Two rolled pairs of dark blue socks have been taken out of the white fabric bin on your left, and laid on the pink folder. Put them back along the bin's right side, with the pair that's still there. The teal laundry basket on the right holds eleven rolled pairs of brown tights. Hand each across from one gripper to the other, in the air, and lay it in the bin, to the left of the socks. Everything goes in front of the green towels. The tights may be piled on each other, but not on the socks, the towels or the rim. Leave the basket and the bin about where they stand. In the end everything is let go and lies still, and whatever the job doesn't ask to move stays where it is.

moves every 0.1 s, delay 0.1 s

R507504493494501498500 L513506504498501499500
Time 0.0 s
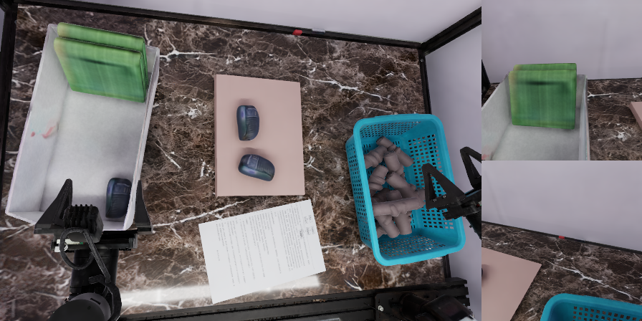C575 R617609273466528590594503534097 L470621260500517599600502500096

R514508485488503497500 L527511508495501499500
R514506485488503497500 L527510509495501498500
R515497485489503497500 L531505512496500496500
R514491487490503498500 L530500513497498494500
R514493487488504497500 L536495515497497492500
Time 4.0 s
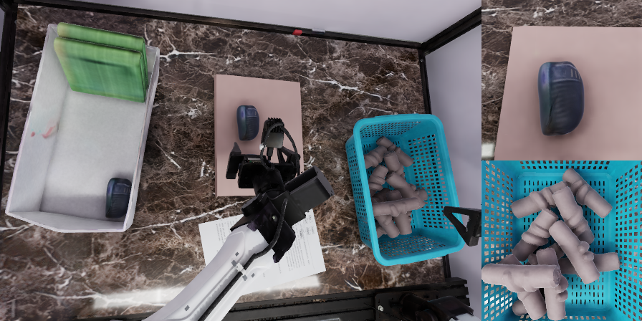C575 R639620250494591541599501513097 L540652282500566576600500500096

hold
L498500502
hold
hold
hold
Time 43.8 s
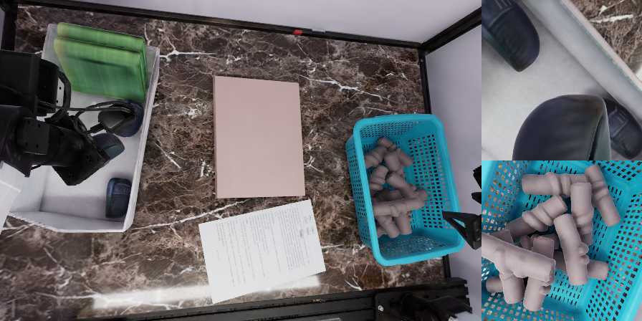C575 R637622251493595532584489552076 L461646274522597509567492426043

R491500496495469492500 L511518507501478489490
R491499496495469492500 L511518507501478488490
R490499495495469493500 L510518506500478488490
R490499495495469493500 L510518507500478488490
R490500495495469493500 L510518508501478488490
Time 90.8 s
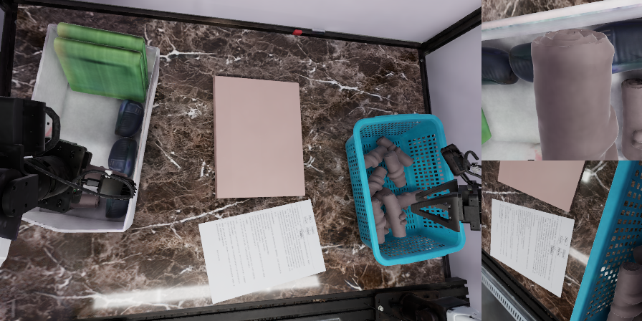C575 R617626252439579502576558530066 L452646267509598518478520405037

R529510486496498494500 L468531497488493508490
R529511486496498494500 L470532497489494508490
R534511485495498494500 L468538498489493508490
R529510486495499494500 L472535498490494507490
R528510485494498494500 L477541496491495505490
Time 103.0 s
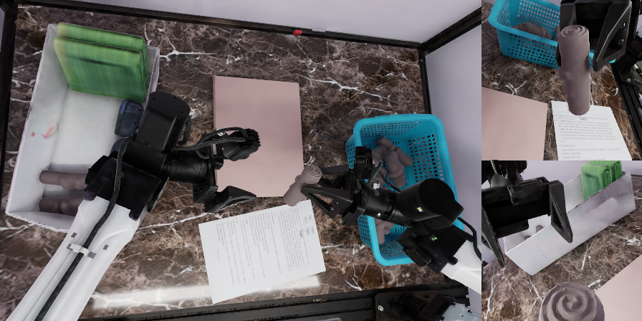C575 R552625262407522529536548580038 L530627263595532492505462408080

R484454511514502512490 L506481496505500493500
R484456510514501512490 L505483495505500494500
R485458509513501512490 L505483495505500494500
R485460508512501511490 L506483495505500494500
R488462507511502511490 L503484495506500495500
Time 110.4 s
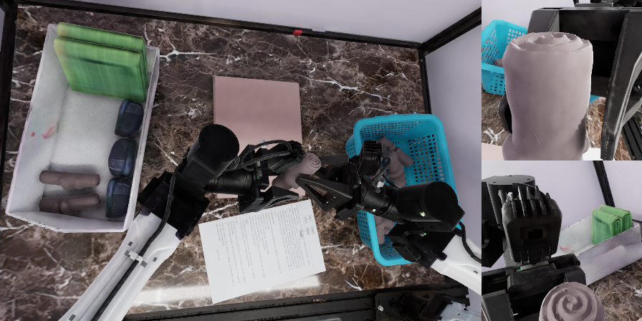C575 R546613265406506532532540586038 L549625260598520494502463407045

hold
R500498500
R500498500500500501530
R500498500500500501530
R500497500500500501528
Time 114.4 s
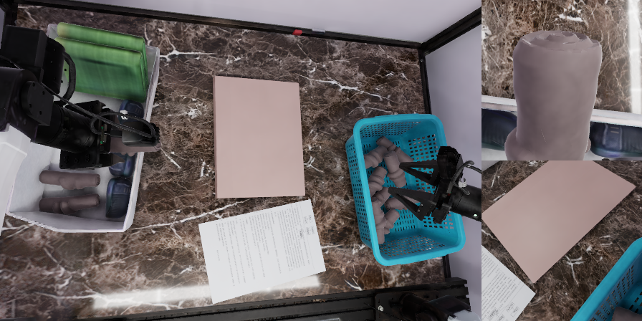C575 R608628264435566539564520574066 L469642276540591496501496400044

R537517495491503486500 L451526499501508521490
R537517495491503486500 L452531499500508520490
R538517494491503486500 L451535499500508521490
R529514494492502490500 L463529497499507516490
R529513494492502490500 L465532498499507515490
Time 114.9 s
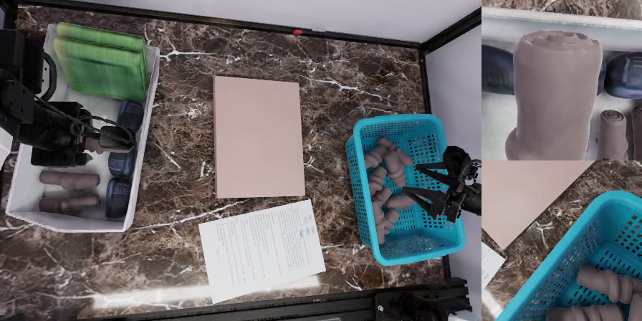C575 R621632265449577538570512571066 L453649278521598499497500400044

R531513494491503490500 L466535499500506515490
R537514495491504489500 L463542499500506516490
R530512496492503491500 L468534498499505514490
R530512494492503491500 L473536499500505512490
R530511494492502492500 L479539500500505510490
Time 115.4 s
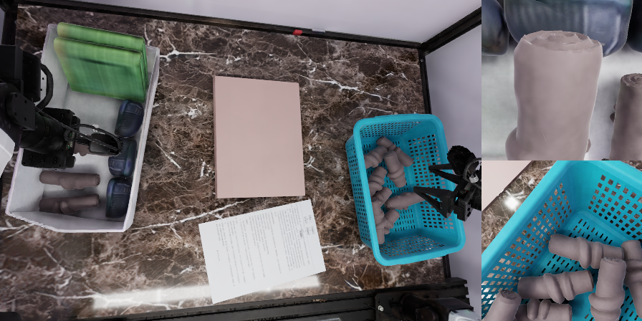C575 R631636265459584536572506569066 L444660279508600502493502400043

R533511494493503492500 L481544496498505509490
R531511494493503493500 L483541496498504508490
R526511493493502494500 L485528496498503506490
R522509493493502495500 L489516493498503505490
R521508494493502496500 L491508491497503504490
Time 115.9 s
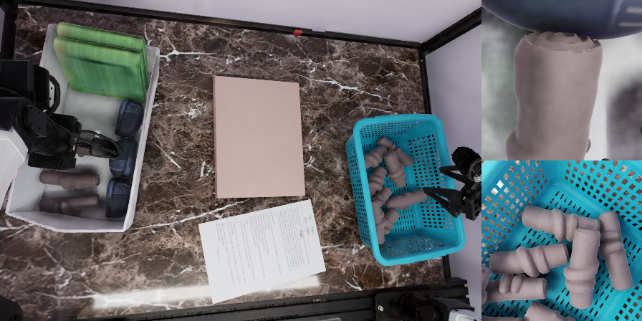C575 R641639265468588535574500567066 L441671280503600503491503400043

R519507495494502496500 L493507488496503504490
R516506495494502497500 L493506487496502503490
R514506494494502498500 L493506486495502503490
R513505494494502499500 L493504486496502503490
R513505494494503499500 L493503486496502503490
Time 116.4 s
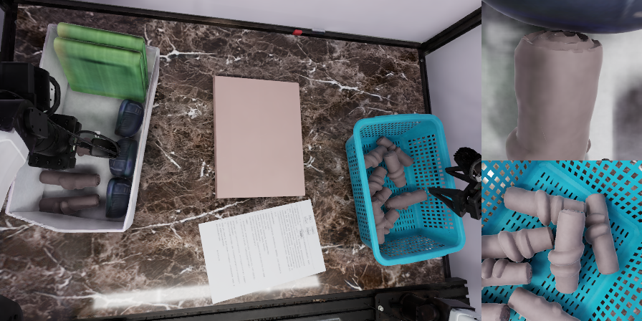C575 R646640264473590534574497567066 L440672280502600503490503401043

R512505495494503499500 L494502487496502503490
R509504495494502500500 L496499491497502502490
R506504495495502501500 L496499491498502502490
R504503495495502501500 L496499491498502502490
R503503494495502501500 L496499491498501502490
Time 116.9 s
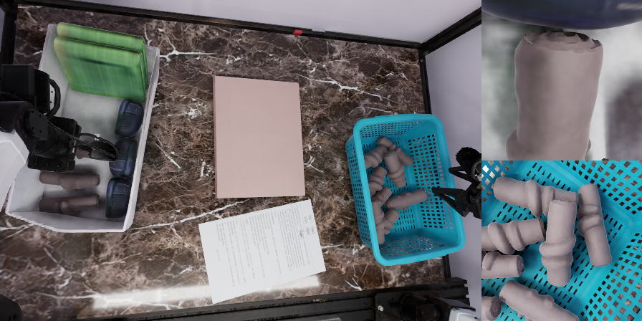C575 R648640265474591533574496567066 L440673279501600502490502401043

R503503494495502501500 L496499492498501502490
R503503494495503502500 L497499493
R502502495495502502500 L498499494
R501502497497502501500 L499499495
R500501498 L499499497
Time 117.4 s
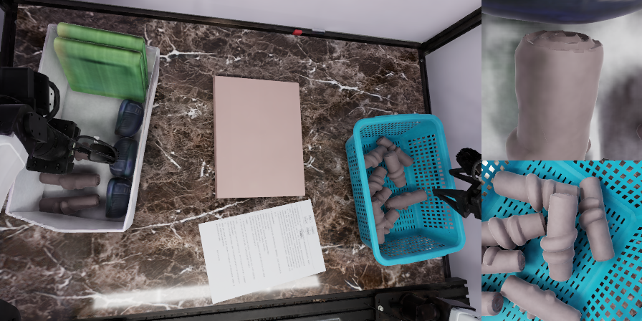C575 R649641264474592530575499566066 L439673278500600502488502401043

L500499498
hold
hold
hold
hold
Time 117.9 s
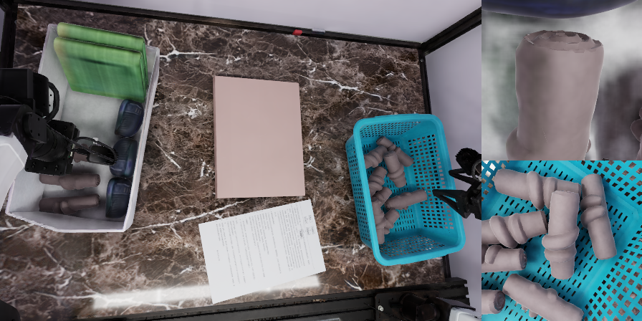C575 R649641263474592530575500566066 L439673277499600501489501401043

hold
R498507501500500500492 L501499500500500500514
R497514503500500500492 L501499501500500500511
R495523505499500500494 L501499501500500500511
R495530507 L501499502
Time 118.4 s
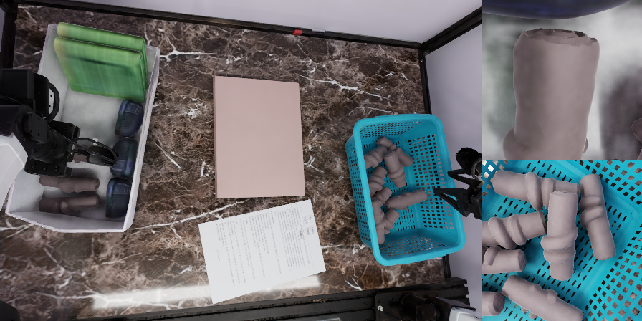C575 R649643264474592530576500565059 L439673276499600499489499401054

R494537510499500499500 L502485505
R492541512499500499500 L504472506502500498500
R492540512 L508458509503500496500
R493536513500501498500 L511450510504500494500
R494531512 L514450508504500492500
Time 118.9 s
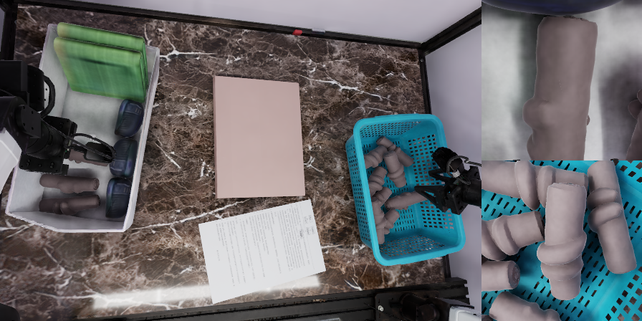C575 R647656266475593527577502564058 L439665278500600501489501401054

R494529512 L518450506504501490500
R494530510 L520453504503501489500
R494530509 L520456504503501489500
R495524507500500499500 L517466502502501490500
R495520506 L516472501501501491500
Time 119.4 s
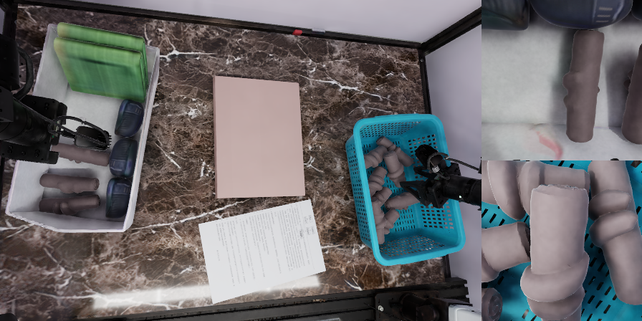C575 R646665269476593527578501563058 L442648282507600506489507401054

R495517505 L515477500500501492500
R495517504 L514477503501501493500
R494518502 L513482504501500493500
R495517501 L512488503500500494500
R495515500 L511494503499500494500
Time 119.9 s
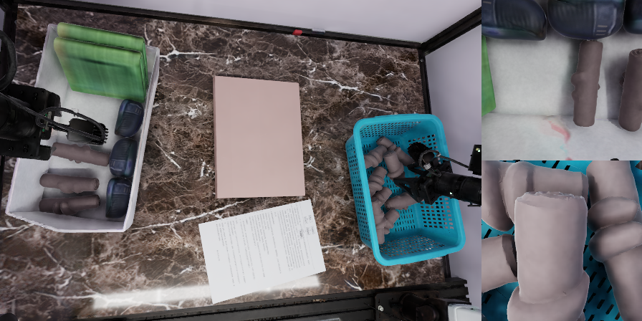C575 R645668271476593528578501563058 L444638282512599509489510401054

R496514500 L511496504499500494500
R496513500 L510497506499500494500
R495513500 L510498506499500495500
R495513499 L510500506499500495500
R495512498 L509504506498500495500
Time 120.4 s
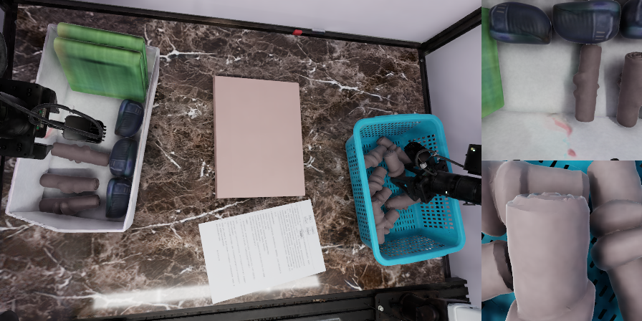C575 R645670271477593529578500563058 L445633282513599510489511401054

R496511498 L509507506498500495500
R496509497 L509508507498500496500
R496509497 L508509506499500496500
R496509497 L508509507499500496500
R496509497 L508509507499500496500
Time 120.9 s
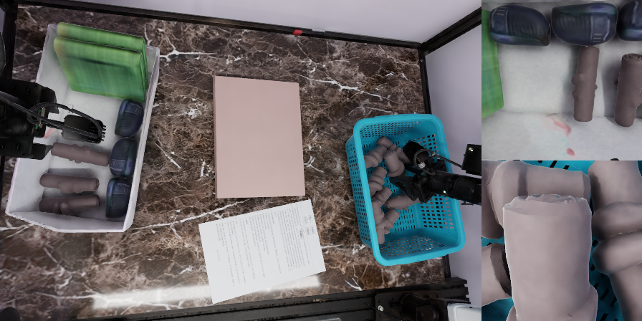C575 R645671272477593529578500563058 L445633282514599509489511401054

R497508497 L507508507499500496500
R498505498 L506506506
L504501504
L502497503
L501496502
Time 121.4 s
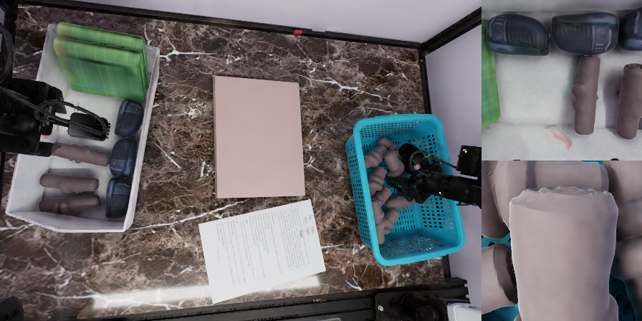C575 R644673271477593528577500563058 L447636283518598506489508401054

L499497502
L499498501
hold
hold
hold
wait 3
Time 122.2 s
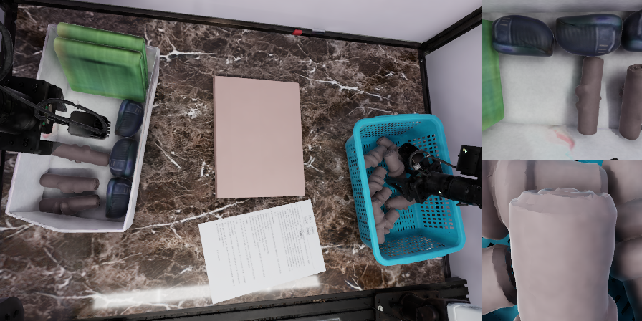C575 R644673271477593528577500563058 L447635284518598508489510401054

R500499500500499500460 L510497496502502498526
R500500500500499500460 L520496494505503496526
R500499500500500500460 L534493491508505492517
R500499500500500500462 L543487490512507489500
R500499500500500500463 L546483494515508487500
